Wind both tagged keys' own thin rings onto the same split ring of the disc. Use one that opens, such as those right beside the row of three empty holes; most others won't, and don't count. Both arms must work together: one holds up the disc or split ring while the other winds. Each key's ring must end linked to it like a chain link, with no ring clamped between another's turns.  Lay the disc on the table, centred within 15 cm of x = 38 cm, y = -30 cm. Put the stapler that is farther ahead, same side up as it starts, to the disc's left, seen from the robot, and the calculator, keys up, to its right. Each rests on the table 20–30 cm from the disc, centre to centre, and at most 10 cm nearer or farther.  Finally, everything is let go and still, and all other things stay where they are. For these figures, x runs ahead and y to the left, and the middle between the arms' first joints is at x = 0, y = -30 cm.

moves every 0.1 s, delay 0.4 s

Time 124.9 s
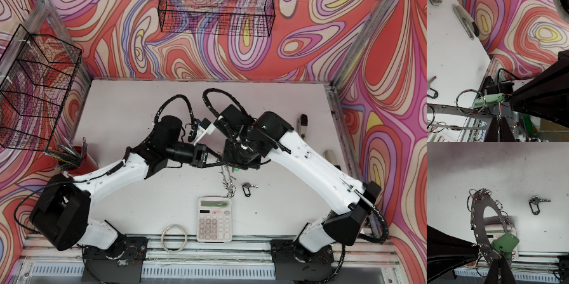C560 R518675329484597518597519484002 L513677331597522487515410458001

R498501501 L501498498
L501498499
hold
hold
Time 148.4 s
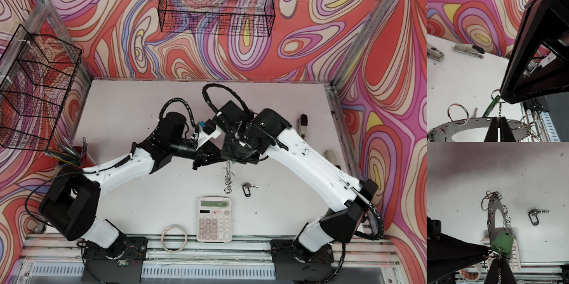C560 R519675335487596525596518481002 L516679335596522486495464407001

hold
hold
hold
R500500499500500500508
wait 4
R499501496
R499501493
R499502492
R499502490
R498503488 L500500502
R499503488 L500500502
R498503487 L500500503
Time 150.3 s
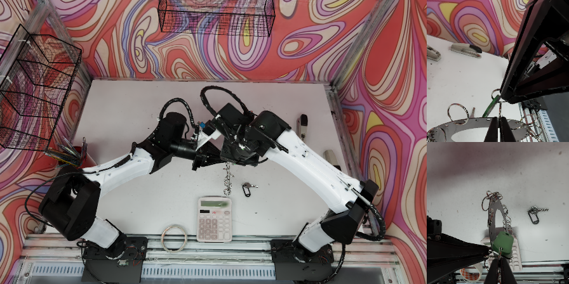C560 R518674333488596526596518479002 L516679334596522483492463407001

R499504490498497501500 L501500508501495501499
R499504490498497501500 L501500508501495501499
R499504490498497500500 L501500508501495501499
R499504490498497500500 L501500508502495501499
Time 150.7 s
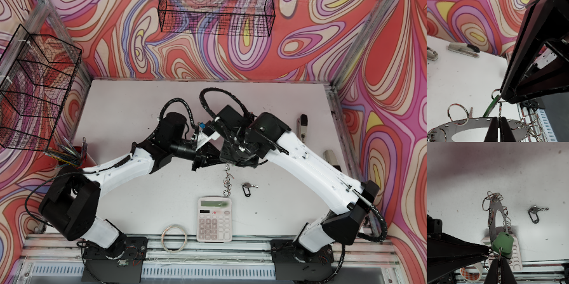C560 R518675333488596527596518478002 L515679333596522482491463408001

R499504490498497500500 L501500508502495501499
R499504490498497500500 L501500508502495501499
R499504490498497500500 L501500508501495501499
R499504490498497500500 L501500508501495501499
R499504491498497500500 L501500508501495501499
R499504490498497500500 L501500508501495501499
R499504493498497500506 L501500508502495501499
R500504496498497500500 L501500508502495501499
R501504498498497500500 L501500508502495501499
R502504501498497500500 L501500508501495501499
R503504500498497500500 L501500508501495501499
R504504500 L501500508501495501499
R505504499 L501500508501496500499
R507505498 L501500507501496500499
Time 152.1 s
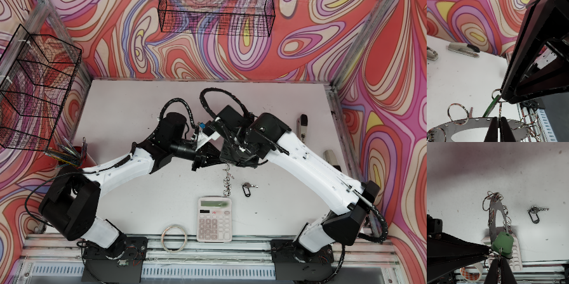C560 R518675333487596527596519479002 L515679333596522482491463408001

R507505498 L501500507501496500499
R506505498 L501500507501496500499
R506505498 L501500507501496500499
R506505498 L501500507501496500499
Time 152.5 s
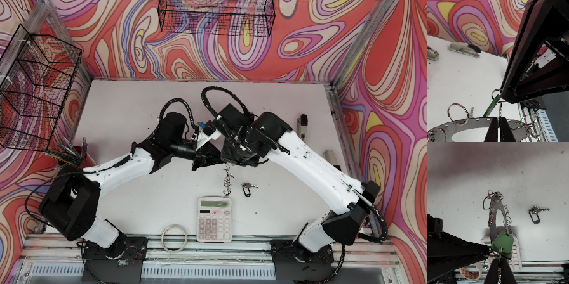C560 R518675333486596526596519480002 L515679334596522483492463407001

R506505498 L501500507501496500499
R506504498 L501500506501496500499
R506504497498500498500 L501500506501497500499
R506504496498500497500 L500500505
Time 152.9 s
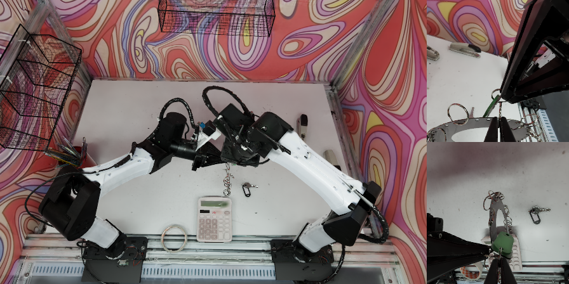C560 R518675333485595526596520481002 L516679334596522483492463407001

R505504495498500497500 L500500503
R505503495498500497500 L500499503
R505503495498500497500 L500499503
R505503495498500497500 L500499503
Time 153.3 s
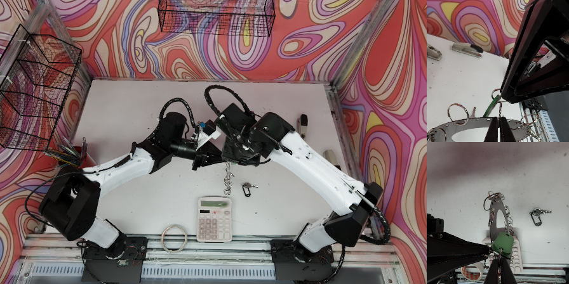C560 R519675334484595527596521481002 L516679335596522484494463407001

R505503495498500497500 L500499503
R505503495498500497500 L500499503
R504503496498500498500 L500499503
R504503496 L499499503
R504502496 L499499503
R503502496 L499499504
R502502497 L499499504
R502502497 L499499504
R502502498 L499499504
R502501498 L499498503
R502501498 L499498504
R502501498 L499498504
R502501498 L499498504
R502501498 L499498504
R502501498 L499498504
R502501498 L499498504
R502501498 L499498504
R502501499 L499498502499499499499
R501501500 L499497500495500499499
R501502502 L499497499492501499499
R501502503 L499497498490501499499
R500502504 L499496496489502499499
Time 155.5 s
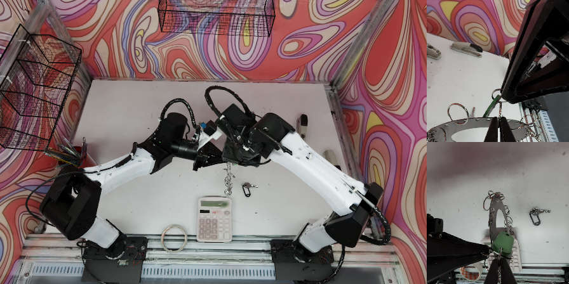C560 R519675333485595526596521481002 L516679334596522484494462408001

R500502505 L498496495488503499499
R500503506 L498496494487504498499
R499503508 L498495493486504498499
R499503508 L498495493489504498499
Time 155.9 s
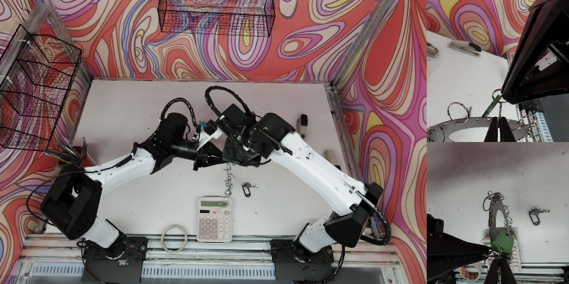C560 R519675333485595526596520481002 L516679334596522483494457410001

R498503508 L497495494492504498499
R498502508 L497495494495504498499
R498502508 L496495494497505498499
R498502508 L496495494498505498499
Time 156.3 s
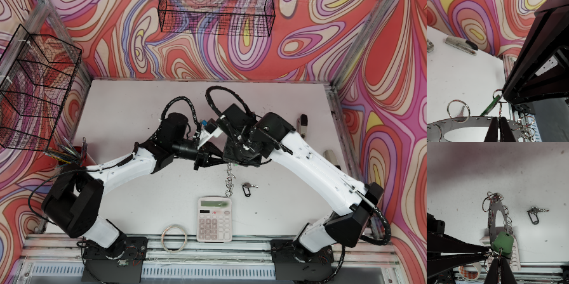C560 R520675333485596525596520481002 L517679334596520481494448415001

R498502508 L496495494498505498499
R498502508 L497495494498504498499
R499501507 L498494494499504498499
R500500506 L499494494500504498499
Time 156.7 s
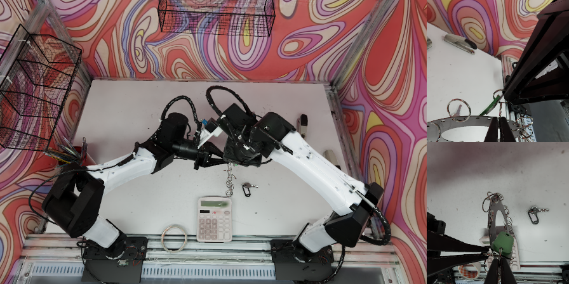C560 R520675333485596525596520481002 L517679334596520481495445417001

R501500506 L500494493500504498499
R502500505 L501494493500504498499
R503500505 L501494494500503498499
R503500504 L501494494501503498499
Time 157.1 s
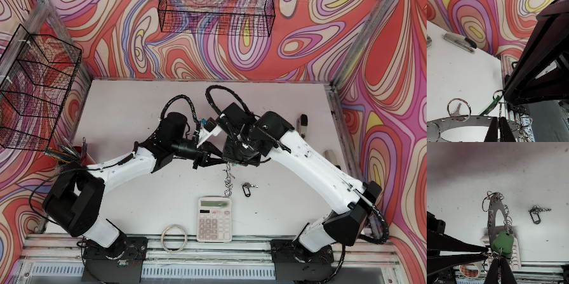C560 R519676334484596523596520482002 L516680334596520480495443418001

R503499505 L501495495501503498499
R503499505 L501495495501503498499
R503500505 L501495495501503498499
R502500505 L501495495501502498499
R502500504 L501495496
R501500504 L501496496
R501499504 L500498497
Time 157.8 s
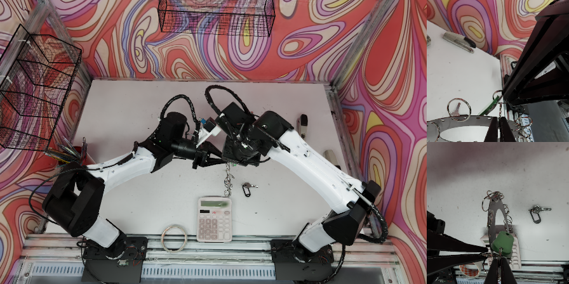C560 R519676333484596523596520482002 L516680334596520480494443418001

R500499503 L500498497
R500499503 L499498497
R500499503 L499499497
R500499503 L499499498
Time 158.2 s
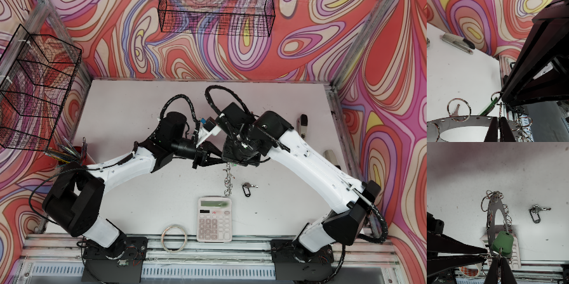C560 R519676333484596523596520482002 L516679334596519479493444418001

L499499498
hold
hold
hold
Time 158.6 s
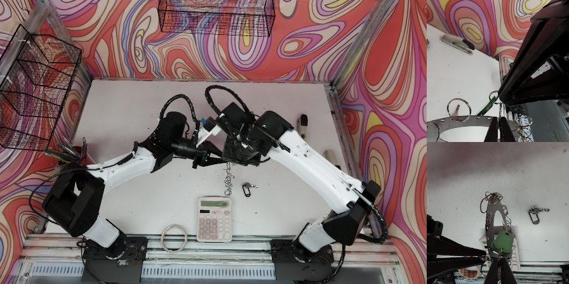C560 R519676334485596524596519481002 L516679334596518479493444418001

hold
hold
hold
hold
hold
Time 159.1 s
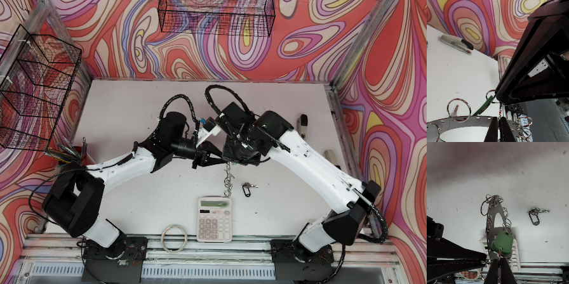C560 R519676334485596524596520481002 L516678333596518479492444418001

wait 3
L499501501494498502499
R500501500 L498501502488497503499
L498501502484495504499
L499501503482495504499
R501501499 L500501503480494505499
R501501498 L500501504480493505499
R502502498 L501501505480493506499
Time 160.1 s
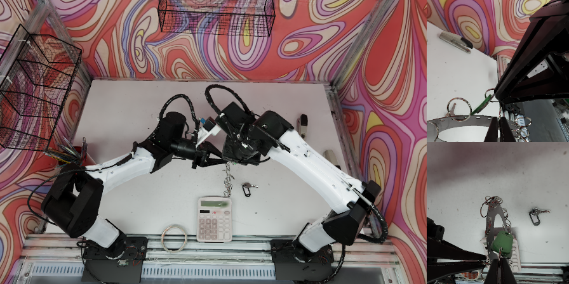C560 R519676334485596525596520481002 L515678333596518479494439421001

R502502498 L501501506481493506499
R502502498 L502501506487494504499
R502502497 L503500507492495503499
R503502497 L503500507496496503499
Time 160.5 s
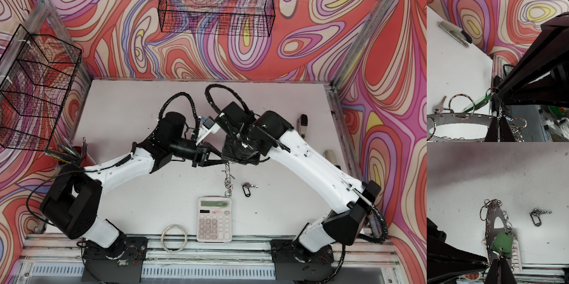C560 R519676335484595525596521482002 L515678333596518479500426433001

R503502497 L502500507498497502499
R503502497 L502500508499497502499
R502502497 L502499508499497501499
R502501497 L503499507500497501499
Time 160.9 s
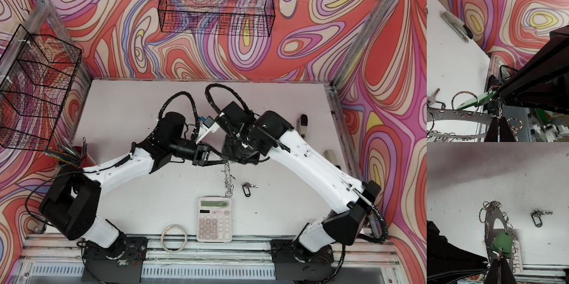C560 R518676335484595526596521482002 L515678333596519480504418443001

R501501498 L502500506
L502501505
L501502504
L501502502
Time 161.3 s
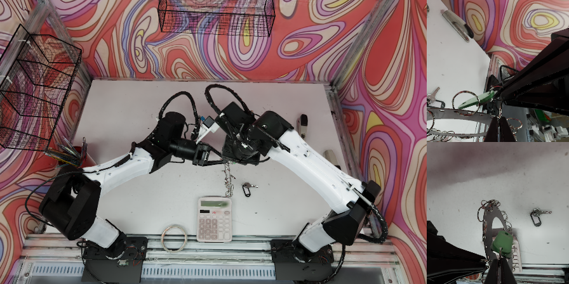C560 R519676334485596525596520482002 L515678333596520481506417444001

L501503501
L500503500
L500503500
L500503500
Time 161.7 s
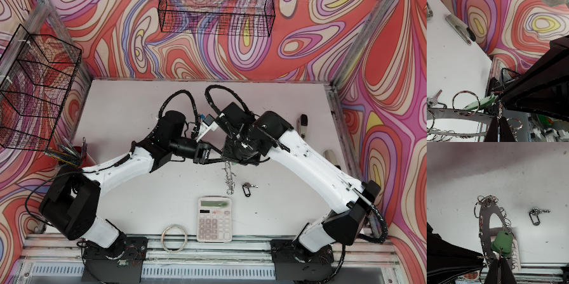C560 R519676334485596524596520481002 L515677334596520482507418443001

L500503500
L500503500
L500503500
L500502500
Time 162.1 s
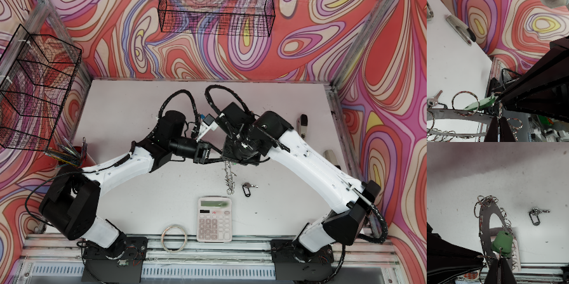C560 R519676334485596524596520481002 L515677335596520483507418443001

hold
hold
hold
hold
R499499501 L501500498
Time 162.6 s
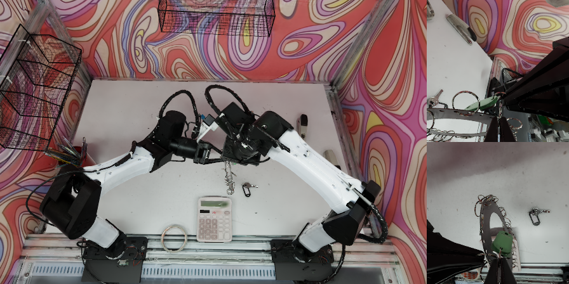C560 R519676334485596524596520481002 L516678335596520483507418444001

L502500498
R498499501 L502500498
R497499501 L502500498
R496498501 L503500498
R496498501 L504501498
R496496501 L504500499
R496495501 L503500499
R495495502 L503499499
R495494502 L502499500
R495494502 L502498500
R495494502 L502499500
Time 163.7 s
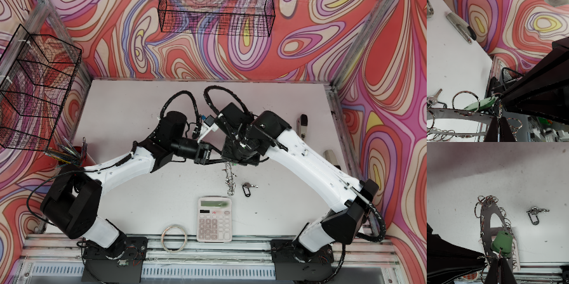C560 R519677334486596523596518481002 L516678334596521482508417445001

R495496502 L502499499
R496497503 L501499499
R496498503 L501500498
R496498503 L501500498
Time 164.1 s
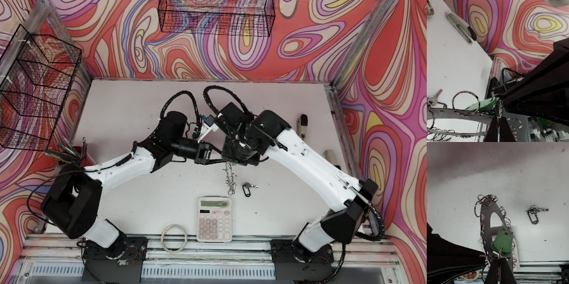C560 R519677334487596523596518481002 L516678334596521483508417444001

R496498503 L501500498
R496498503 L500500498
R496499503 L500500498
R496499503 L500500498
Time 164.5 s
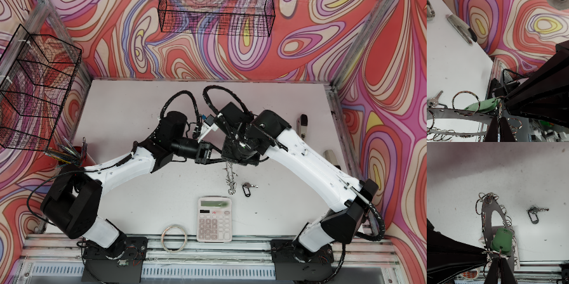C560 R519676334487596523596518481002 L516678335596521484508418444001

R496499503 L500501498
R496499503 L500500498
R496499502 L500500498
R497499503 L500500498
R498499502 L499501498
R499499502 L498502498501501500499
R499499502 L498503498503502500499
R499499502 L498504498505502499499
R499499502 L498504498505502499499
R499499502 L498504498503502500499
R499499502 L498504498
R499499502 L498504498
R499499502 L498504498
R499499502 L498503498
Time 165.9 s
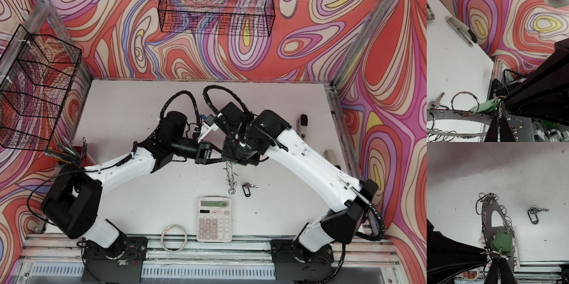C560 R519676334487596523596518481002 L516678335597520484507419441001

R499499502 L498503498
L498503498
L498503497
L499503497
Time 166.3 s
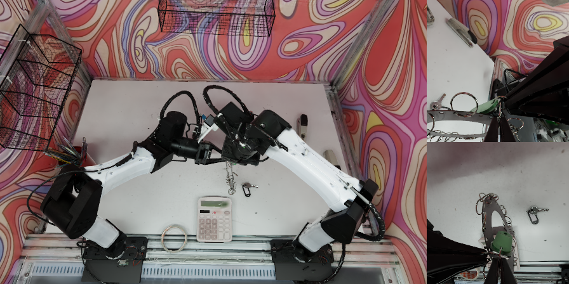C560 R519676334487596523596518481002 L516678335597520484506421439001

L499502497
L499502497
L499502497
L500502498
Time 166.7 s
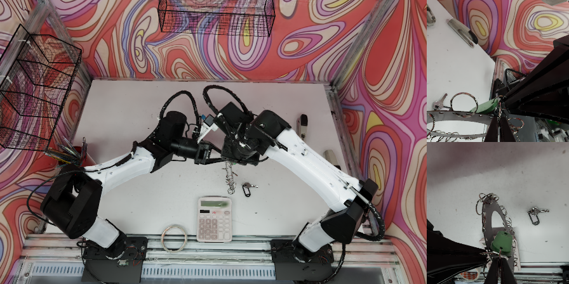C560 R519677334486596524596518481002 L516678335596521484507421439001

hold
hold
R508505492496500495500 L501495506503498499499
R515509487493500492500 L499496510503496499499
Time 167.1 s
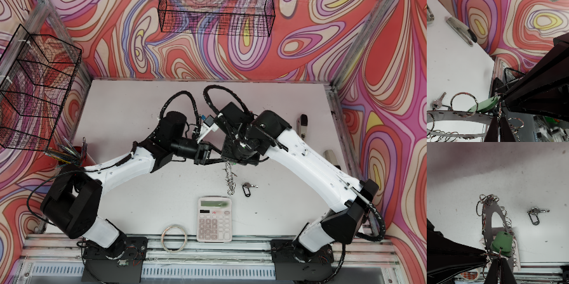C560 R519676335486596525596519481002 L516679334596521482506420440001

R517509486493500491500 L499496511503496499499
R517509486493500491500 L500496509503496499499
R515508487494500492500 L500497508503496500499
R513507489495500493500 L500497508502496500499
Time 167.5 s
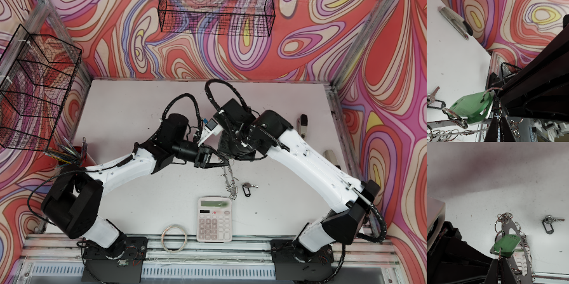C560 R515674338478593530594528482002 L516680331595521478504419442001

R510506492496500494500 L499498506501497500499
R507504495497500496500 L499498504
R505503496498500497500 L499498504
R505503496498500497500 L499498504
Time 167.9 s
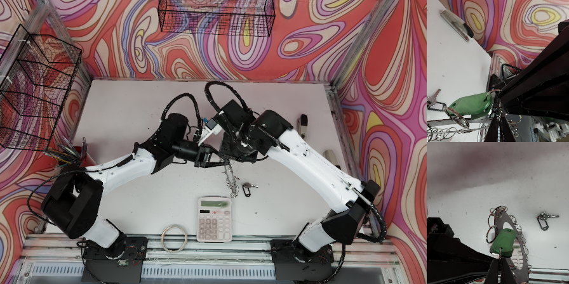C560 R517675336481594527595524482002 L516679332596521479504420441001

R503503496498500498500 L499498503
R502503497 L499498503
R499502498 L500498501
R496501501 L501499499
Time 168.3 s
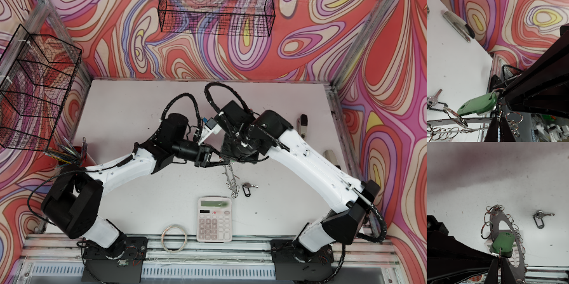C560 R518675336484595527596522481002 L516680333596521480505420441001

R495500503 L501499497
R496500503 L501499496
R496500503 L500499496
R496500503 L500500496
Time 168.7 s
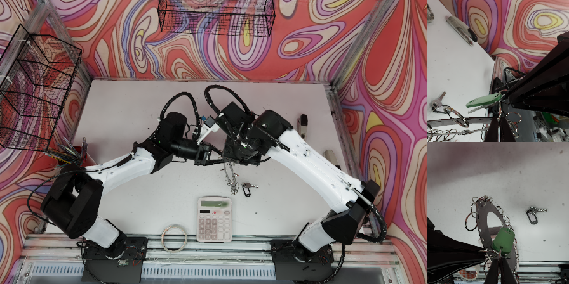C560 R520676334487596524596518481002 L516679334596521483506421440001

R496500503 L500500497
R496500503 L500500497
R496500503 L500499497
R497500503 L501499497
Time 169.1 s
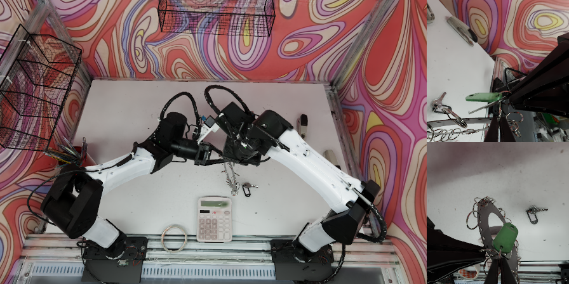C560 R520676334486596523596518481002 L516679334596521483506421440001

R497500502 L501498498
R498500502 L500498498
R498500502 L500498499
R498500501 L500498499
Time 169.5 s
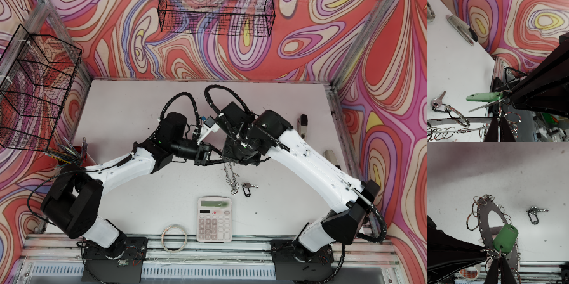C560 R519676334486596524596519481002 L516680334596521483507420440001

R499501501 L500497499
L500497499
L501497498
L501497498
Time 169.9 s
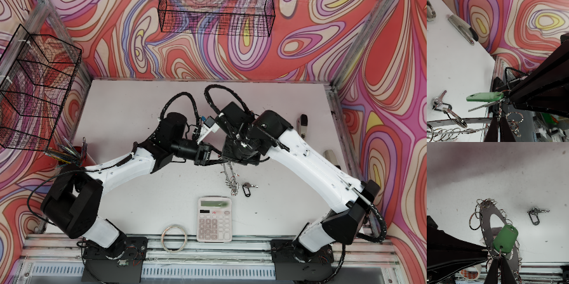C560 R519676334486596524596519481002 L516680334596521483507420441001

L501497498
L501497498
L501497499
L501497499
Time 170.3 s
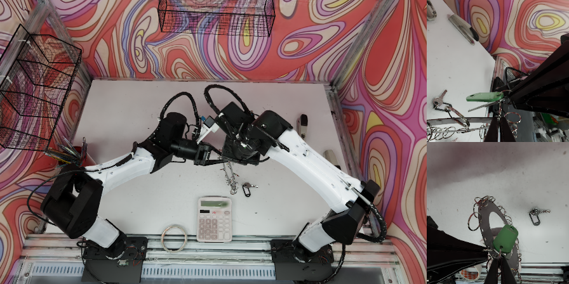C560 R519676334485596524596520481002 L516680335596522483508420441001

L501497499
L501497499
L501497499
L501497499
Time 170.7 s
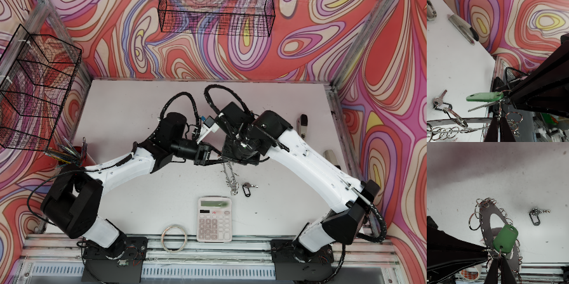C560 R519676334485596524596520481002 L516680335596522483508420441001

L501497499
L501497499
L501498499
L501498499
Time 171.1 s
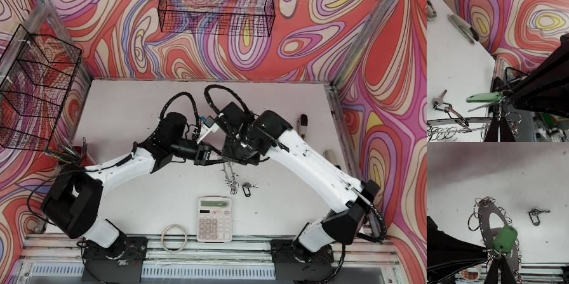C560 R519676334485596524596519481002 L516680335596522483508420441001

L501498499
L501498499
L501498499
L501498499
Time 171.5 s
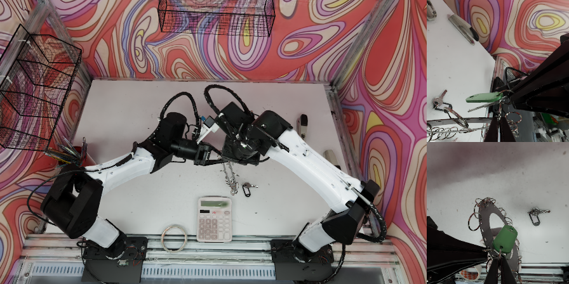C560 R519676334485596524596519481002 L516680335596522483508420441001

L501498499
L501498499
L500498499
hold
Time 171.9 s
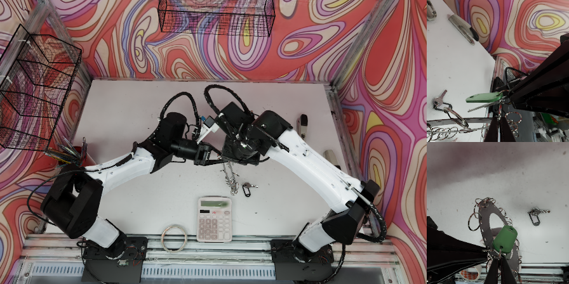C560 R519676334486596524596519481002 L516680335596521483508420441001

hold
hold
L500501502
L500502502
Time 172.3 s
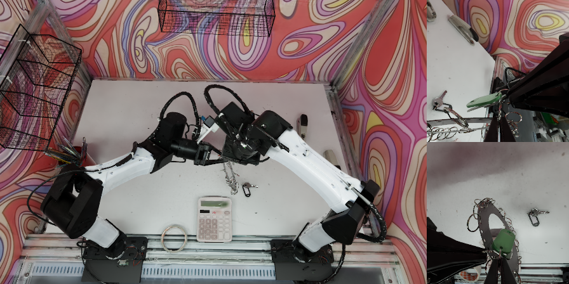C560 R519676335486596525596519481002 L516679334596521483507420440001

L500502502
L500502502
L500502502
L500502502
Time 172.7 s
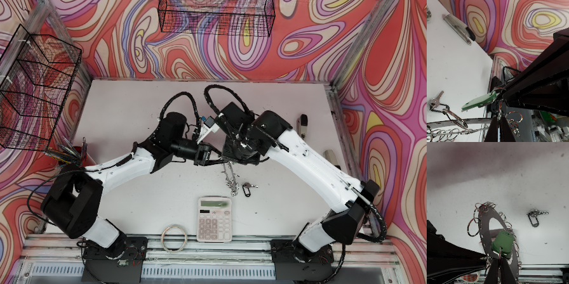C560 R519676335486596525596519481002 L516679334596520481505420440001

L500501502
L500502502
L500502502
L500502502
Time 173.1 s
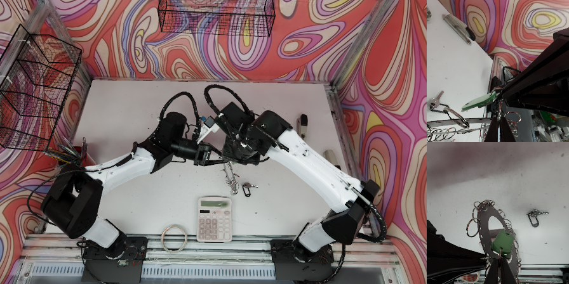C560 R519676335486596525596519481002 L516679334596520481505420440001

L500501502
L500501502
L500501502
hold
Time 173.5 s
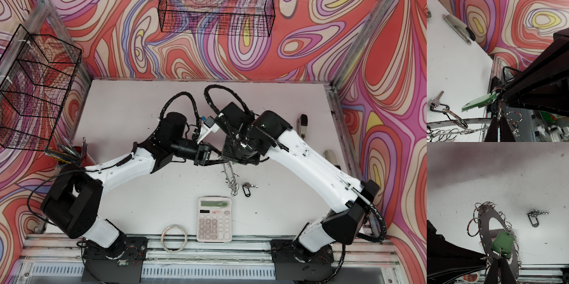C560 R519676335486596525596519481002 L516679334596520481505420440001

hold
hold
hold
hold
